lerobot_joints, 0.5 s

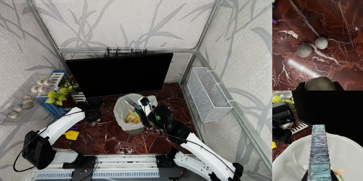R joints 47 47 54 -24 0 0, 212 -79 340, 66 69 -29, 73 -69 0, 23. L joints -26 80 61 -62 -16 -57, 260 230 139, 28 17 -95, 53 -85 0, 38. Camera -122 -65 894, 65 -1 -76, -1 -100 0
{"right_j1.pos": 47.1, "right_j2.pos": 47.5, "right_j3.pos": 53.9, "right_j4.pos": -23.6, "right_j5.pos": -0.1, "right_j6.pos": -0.1, "right_grip.pos": 24, "left_j1.pos": -25.8, "left_j2.pos": 79.7, "left_j3.pos": 61.5, "left_j4.pos": -61.8, "left_j5.pos": -15.5, "left_j6.pos": -56.6, "left_grip.pos": 40}

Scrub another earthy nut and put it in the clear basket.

{"right_j1.pos": 47.1, "right_j2.pos": 47.5, "right_j3.pos": 53.9, "right_j4.pos": -23.6, "right_j5.pos": -0.1, "right_j6.pos": -0.1, "right_grip.pos": 0, "left_j1.pos": -20.7, "left_j2.pos": 73.8, "left_j3.pos": 90.4, "left_j4.pos": -79.9, "left_j5.pos": -4.2, "left_j6.pos": -8.6, "left_grip.pos": 0}
